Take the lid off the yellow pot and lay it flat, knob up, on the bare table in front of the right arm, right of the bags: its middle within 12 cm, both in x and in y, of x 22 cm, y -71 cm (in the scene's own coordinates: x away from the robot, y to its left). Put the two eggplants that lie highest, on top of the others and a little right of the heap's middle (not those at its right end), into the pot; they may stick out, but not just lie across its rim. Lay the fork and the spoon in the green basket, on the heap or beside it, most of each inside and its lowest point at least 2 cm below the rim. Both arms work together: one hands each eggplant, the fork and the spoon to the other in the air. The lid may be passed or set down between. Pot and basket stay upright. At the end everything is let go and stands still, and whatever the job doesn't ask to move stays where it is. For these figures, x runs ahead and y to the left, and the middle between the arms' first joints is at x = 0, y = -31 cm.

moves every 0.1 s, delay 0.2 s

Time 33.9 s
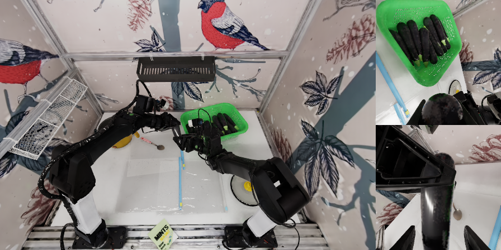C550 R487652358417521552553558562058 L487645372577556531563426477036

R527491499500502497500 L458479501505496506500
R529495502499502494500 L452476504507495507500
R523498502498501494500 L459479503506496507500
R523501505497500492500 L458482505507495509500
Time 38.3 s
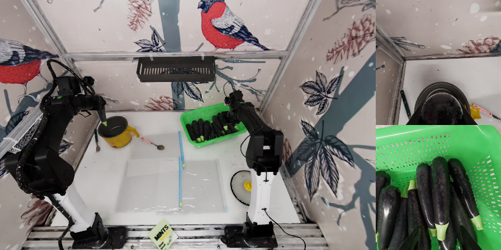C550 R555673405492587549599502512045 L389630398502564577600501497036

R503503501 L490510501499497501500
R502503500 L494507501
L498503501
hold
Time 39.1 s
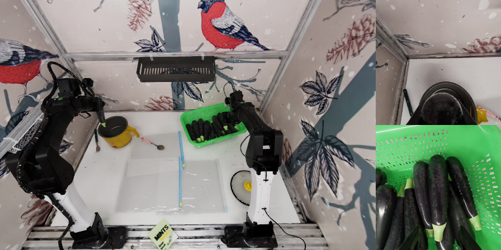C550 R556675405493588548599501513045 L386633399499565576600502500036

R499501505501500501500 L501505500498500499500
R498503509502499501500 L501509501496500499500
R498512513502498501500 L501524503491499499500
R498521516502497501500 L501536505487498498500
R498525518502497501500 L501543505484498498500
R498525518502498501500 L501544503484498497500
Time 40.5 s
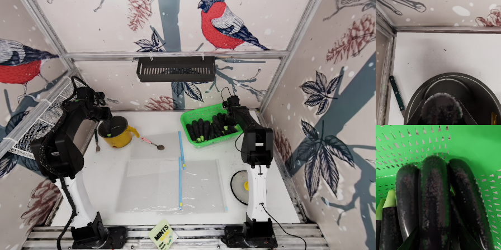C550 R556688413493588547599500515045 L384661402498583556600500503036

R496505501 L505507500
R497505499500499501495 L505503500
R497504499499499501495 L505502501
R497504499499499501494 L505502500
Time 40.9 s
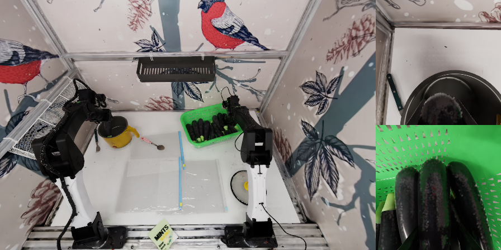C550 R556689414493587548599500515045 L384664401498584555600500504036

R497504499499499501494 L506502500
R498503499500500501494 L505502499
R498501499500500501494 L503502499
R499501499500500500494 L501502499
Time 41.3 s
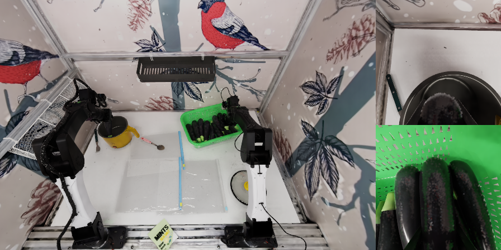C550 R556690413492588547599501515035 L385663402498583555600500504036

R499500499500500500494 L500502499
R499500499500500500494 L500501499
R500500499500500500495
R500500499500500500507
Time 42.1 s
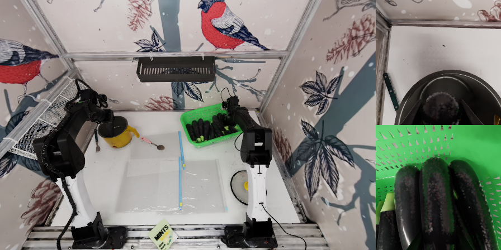C550 R556690413492588548599501515032 L386665401499584554600499504052

R500476497 L500486497
R500467496 L500482494
R498453494501500502500 L502475490
R496441493503499503500 L504466487
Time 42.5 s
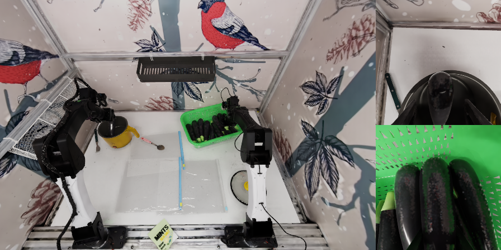C550 R556690413492588546599501515032 L386662401499584554600499504059

R491428490506498506500 L512457483501502497500
R488417489509497509500 L521451479502503494500
R490429493509498507500 L520456482503503495500
R485438489509497509500 L529457482504505492500
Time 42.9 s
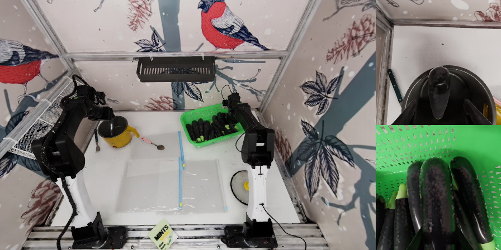C550 R555684410490589544599503516032 L386659399499586552600498504059

R480450484508497510500 L536461482503505490500
R478459481507497511500 L537466482503505489500
R475458482509497512500 L542468481503506488500
R469455485512496514500 L545470480503506487500
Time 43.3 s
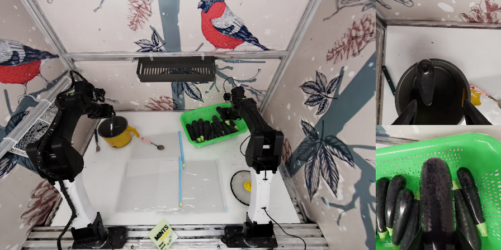C550 R552669407482585549598510520032 L392651395505586551600493501059

R464455485514495515500 L548474478502506485500
R469459491513496512500 L539481481501505488500
R467463491514496513500 L539484482501505487500
R465467489514496514500 L541485481501505487500
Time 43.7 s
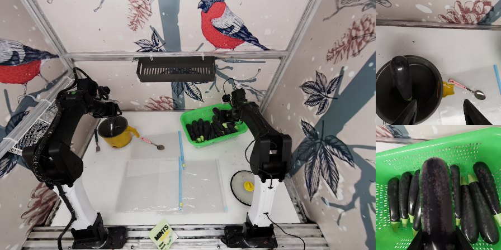C550 R544663397469581550595521524032 L406644390518584552598482495059

R460470482514496515500 L546483480502506485500
R466467489514497513500 L539480484504505488500
R464464491515497514500 L539478486505505487506
R464463491516496515500 L540479486505505486506
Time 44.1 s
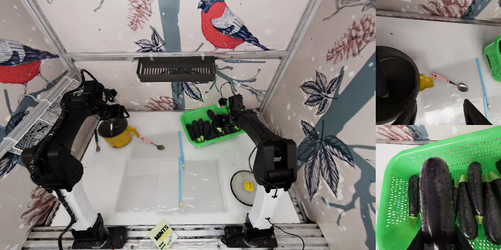C550 R536663391460576552592529528032 L416645386528583548596473493059

R460467484516496517500 L546482484504506485500
R466467489514496514500 L539482486504506487500
R465465490515496515500 L540481487504506487500
R464463490516497516500 L540480486505505486500
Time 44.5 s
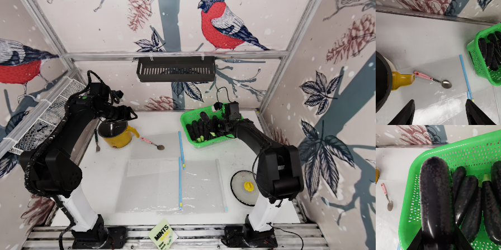C550 R524661383449566555586538535032 L430643381540579546591461488064

R460466483516496517500 L545481483504506485500
R466466487514496515500 L539481485504505487500
R466463490515496516500 L539479487505505486500
R466462489516497517500 L539479486505505485500
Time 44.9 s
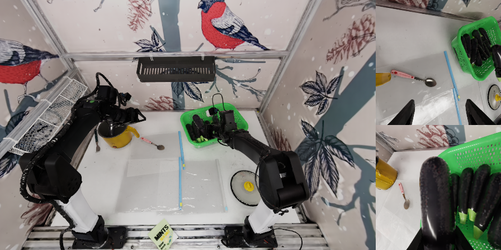C550 R514661376439556556579545541032 L442642378550575543586452484064

R461464482516496518500 L544480483504506484500
R466464486515497516500 L537479486505506486500
R468462489515497516500 L537478487505506486500
R471460491516498516500 L534479488505505486500
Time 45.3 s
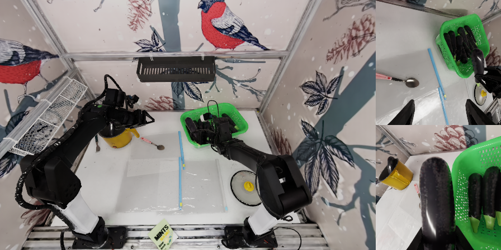C550 R504661369431545556572552547032 L454642374559570540580443481064

R472462489515498516500 L534480486505505487500
R477464491513499514500 L529480487505505488500
R482464495513500513500 L524479490505504489500
R485465497512501511500 L520479492505503490500
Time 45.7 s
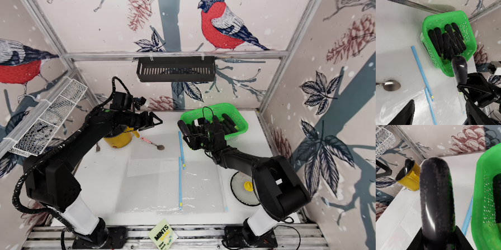C550 R495659363424534555563556553032 L464641371567564538573436478064

R486469497511501510500 L518480491505503491500
R488473498509501509500 L516481490505503492500
R491475499508501508500 L513481490505503493500
R493478500507501507500 L510481492505503494500
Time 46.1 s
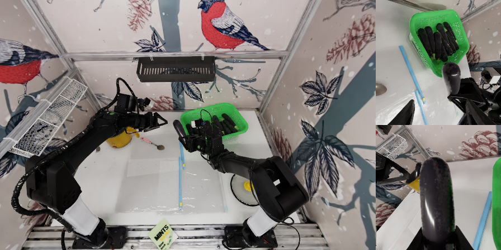C550 R490656361420525555558557558032 L470640369572559537569431477064

R492481499507501506500 L510482492505503494505
R492483498506501506500 L511483491505503494505
R492484499506501506500 L510484491504503494500
R495485501505502505500 L508484491504503495500
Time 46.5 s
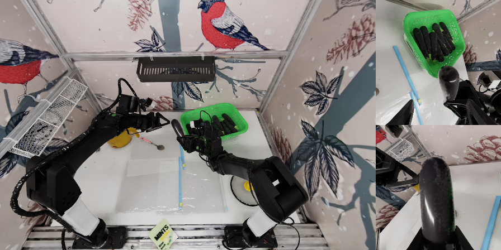C550 R488654360419521555556558560032 L472639369573557537567430476067

R497486503504502504500 L505483493505503495500
R498488503504502504500 L503484493505503496500
R498489503503502503500 L502484493505503496500
R498489503503502503500 L502485493504503496500
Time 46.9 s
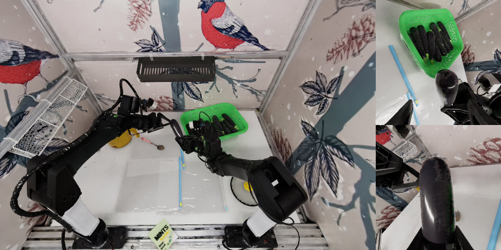C550 R487653358418518555554558561032 L474639368574556536566428476069

R498490503503502503500 L502485493504503496500
R498490503503501503500 L502486494504502497500
R499492503503501502500 L501490497503501498500
R500495502 L501496499
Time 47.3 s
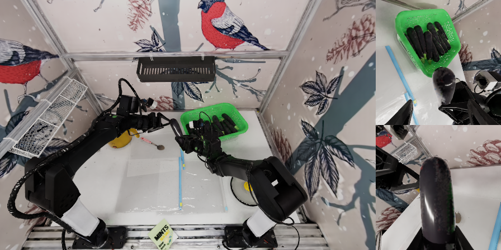C550 R486652359419516556554558562032 L475637367576554536564428474069

R500497501
R499499501 L500504500
L500504500
L500503500
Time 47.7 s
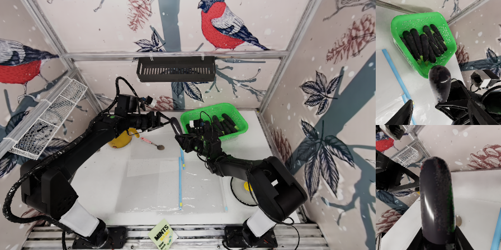C550 R486650359419514557553557562032 L475634367577551537562427471069

L500502500
L500502500
hold
hold
L500502500
L500502500
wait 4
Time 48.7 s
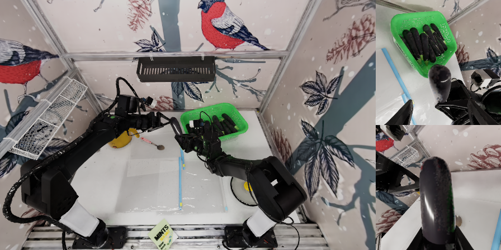C550 R486650359419514557553557562032 L475635366577552537562427471069

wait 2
L503501506503499500500
L507501512506499500500
L517505516508499501500
L524510519508500501500
L527517518505500501500
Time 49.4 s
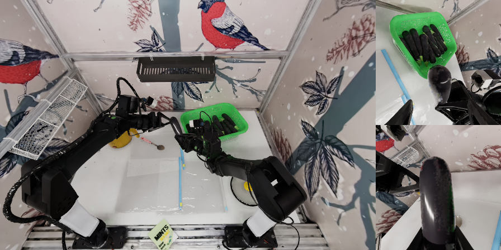C550 R486650359419514557553557562032 L476635367577551538562428470069

L525518517502499501500
L517511514502499500500
L512504512501499499500
L506496510
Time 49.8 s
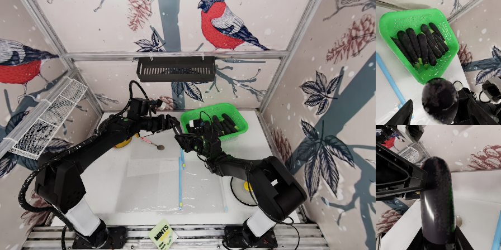C550 R486650359419514557553557562032 L485642369577552537563429468069

L504493509
L503492508
L503493507
L503493507503500499495
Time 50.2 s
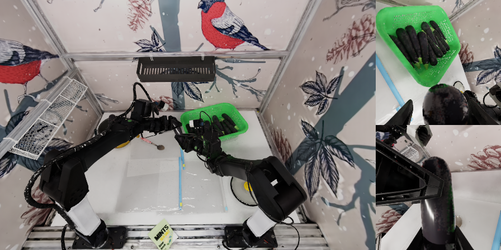C550 R486650359419514557553557562032 L486644370577552536563429469069

L502494507503500499495
L502494507502500499494
L502494507502500500494
L501496505502500500494
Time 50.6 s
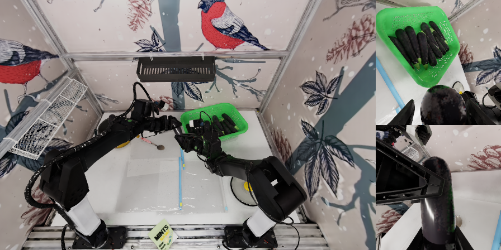C550 R486650359419514557553557562032 L486644370577552536563429468065

L500499502501500500494
L499502500500500501494
L499502500500500501494
L499502500500500501494
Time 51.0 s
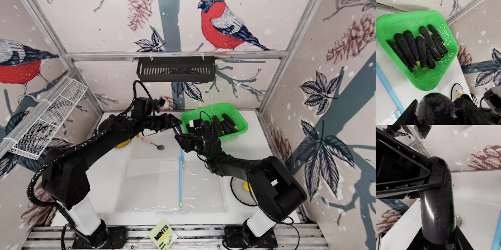C550 R486650359419514557553557562032 L487642372578550537562429467057

L499502500500500500494
L499502500500500500494
L499502499500500500494
L499502500500500500494
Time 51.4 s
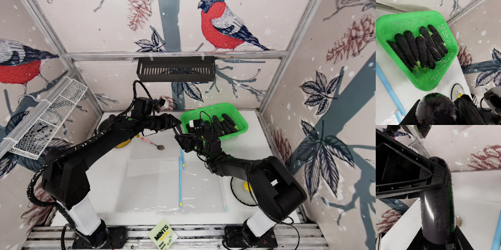C550 R486650359419514557553557562032 L487642372578551538562429467046

L499502500500500500494
L500502499499501500494
L501501498499501500494
L501501498499501500494
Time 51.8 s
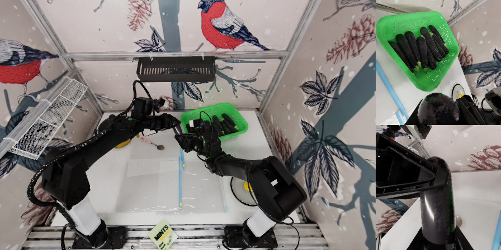C550 R486650359419514557553557562032 L487642372577551538563430467039

L501501498499501500494
L500501498499501500507
L501501498
R501500499499500500527
